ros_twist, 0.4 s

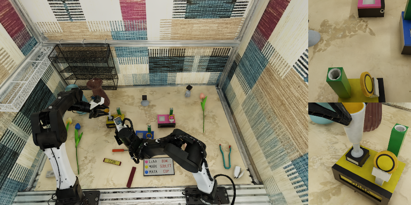R 326 129 117, 77 53 -36, 56 -83 -1, 31. L 425 209 144, 10 -87 -48, -99 -6 -8, 35. Camera -116 -60 887, 62 -1 -78, -3 -100 -1

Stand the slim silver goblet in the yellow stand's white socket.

right_twist: {linear: {x: 0.000, y: 0.000, z: 0.000}, angular: {x: 0.00, y: 0.00, z: 0.00}}
right_gripper: {position: 0.032}
left_twist: {linear: {x: -0.006, y: -0.001, z: 0.002}, angular: {x: 0.00, y: 0.00, z: 0.00}}
left_gripper: {position: 0.000}
